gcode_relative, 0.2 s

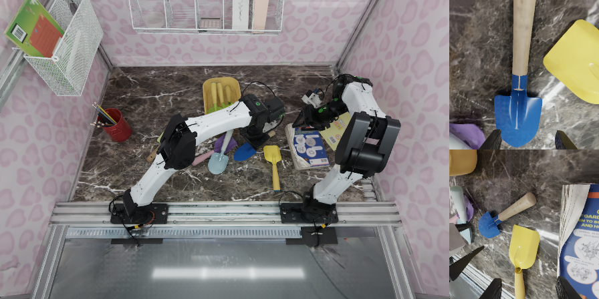R 293 -286 131, 4 55 -83, 4 -83 -55, 46. L 255 -118 73, 9 -9 -99, -78 -63 -1, 44. Camera -185 -8 877, 46 0 -89, 0 -100 -1

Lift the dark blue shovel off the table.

T1 G91 G1 X0.0 Y0.0 Z0.0 A0.0 B0.0 C0.0 S46.3
T2 G91 G1 X4.7 Y1.5 Z0.9 A0.1 B-0.3 C-1.8 S44.9
